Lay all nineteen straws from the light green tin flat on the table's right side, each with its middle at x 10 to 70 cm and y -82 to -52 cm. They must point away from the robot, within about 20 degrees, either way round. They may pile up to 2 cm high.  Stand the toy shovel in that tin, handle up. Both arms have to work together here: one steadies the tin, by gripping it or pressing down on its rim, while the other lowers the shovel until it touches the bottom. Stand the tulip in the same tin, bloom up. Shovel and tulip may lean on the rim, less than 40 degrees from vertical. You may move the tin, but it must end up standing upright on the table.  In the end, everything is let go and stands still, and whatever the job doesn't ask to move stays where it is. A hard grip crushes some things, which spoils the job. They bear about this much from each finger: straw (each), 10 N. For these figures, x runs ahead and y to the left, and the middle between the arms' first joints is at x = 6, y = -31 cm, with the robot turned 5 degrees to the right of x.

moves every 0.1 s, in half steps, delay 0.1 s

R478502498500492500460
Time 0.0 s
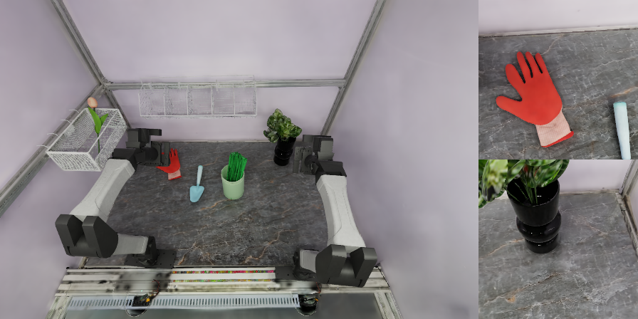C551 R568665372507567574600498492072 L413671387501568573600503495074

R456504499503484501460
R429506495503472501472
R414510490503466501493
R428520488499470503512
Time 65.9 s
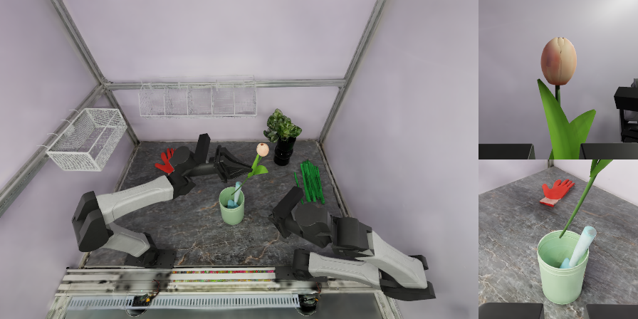C551 R525658316436548560568499573004 L512627342596471494495503400004

L502508504
hold
hold
hold
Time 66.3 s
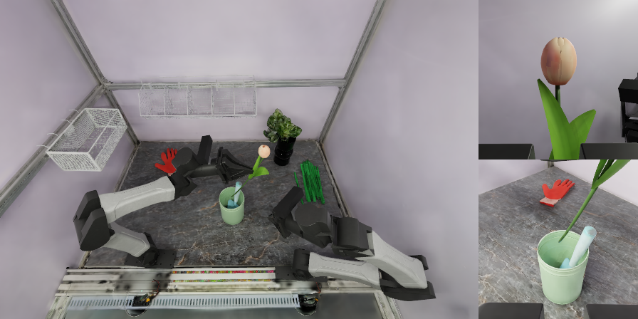C551 R525658316436548560568499573004 L513629343596473495496502400004

hold
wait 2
L497516499
L497532497
L495552498
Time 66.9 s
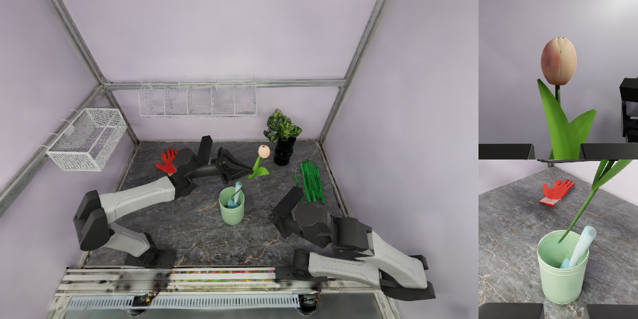C551 R525658316436548560568499573004 L513632343596474496496500400004

L492558497
L492562497502498495497
L493566499504498494497
L494568502504498494497
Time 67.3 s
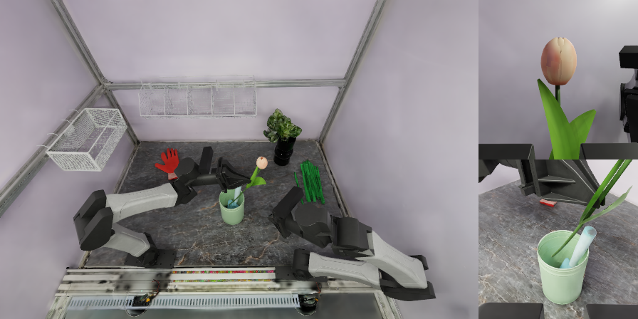C551 R525658316436548560568499573004 L511643342597476497496498400004

L496568502505500496497
L494564502507500495497
L494560500507500495497
L494534502508500493497
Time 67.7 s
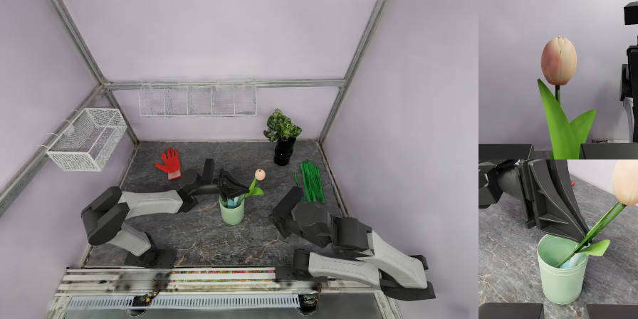C551 R525658316436548560568499573004 L511658342598479498496495400004

L494528502510500492497
L494522502510500492497
L496528500508500494497
L496520502507500497497
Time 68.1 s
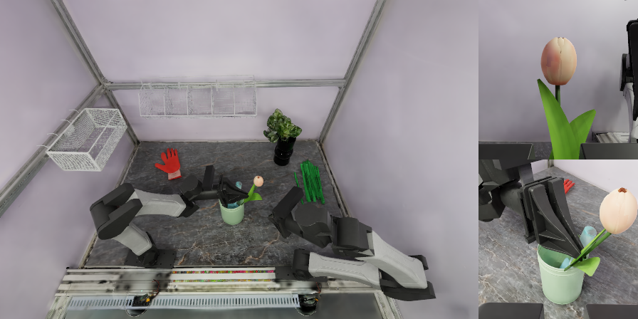C551 R525658316436548560568499573004 L510666341598479498496496400004

L496514502509500496497
L497512503509500496497
L497518503507500497497
L497520503508500499497
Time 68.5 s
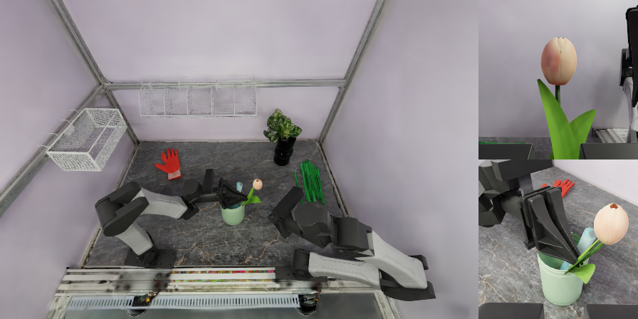C551 R525658316436548560568499573004 L509670341598478498497496400004

L497516503508500499496
L497508503508500499497
L497510503508500499497
L497514503506500500496
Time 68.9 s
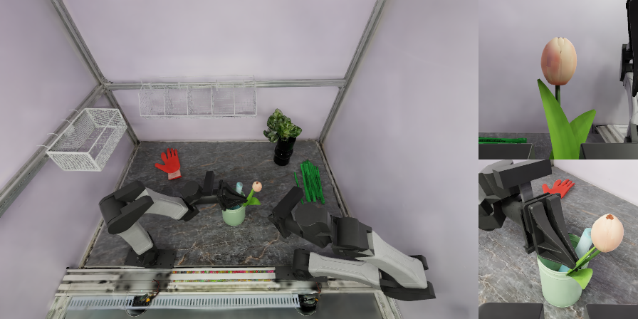C551 R525658316436548560568499573004 L509673340598479498497496400004

L497514503506500500497
L500510504506500500497
L500502504507500497497
L500502504506500500496
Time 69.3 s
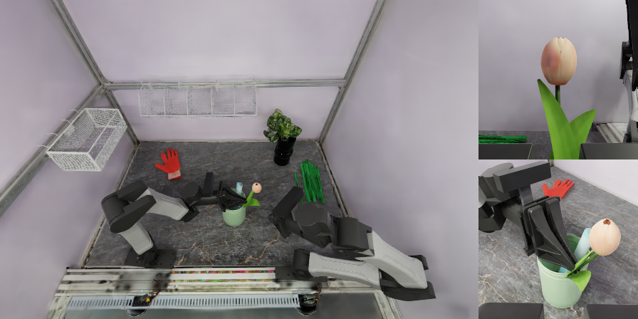C551 R525658316436548560568499573004 L509674340598479498497496400004

L500502504506500500496
L500502504
L500502504
L500502504
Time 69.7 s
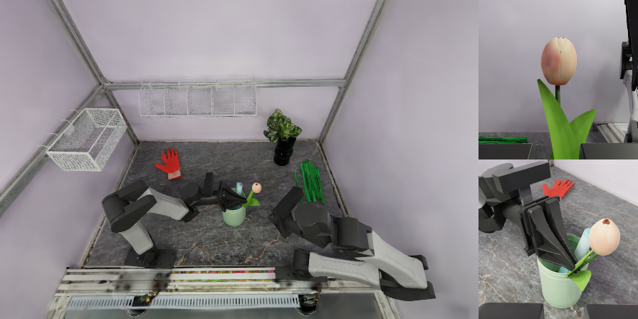C551 R525658316436548560568499573004 L509674340598478498497497400004

L499502503
hold
hold
hold
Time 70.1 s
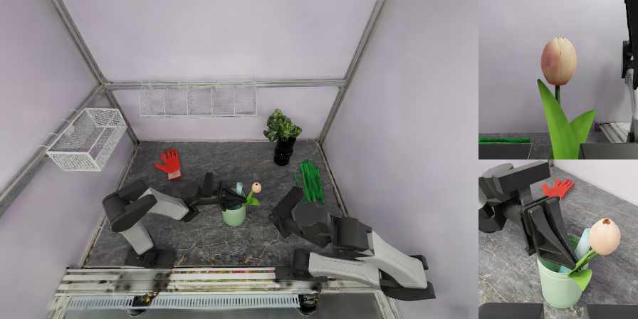C551 R525658316436548560568499573004 L509674341598478498498499400004

hold
hold
L500502500498502501519
L500500500498502501519
L500500500498502501517
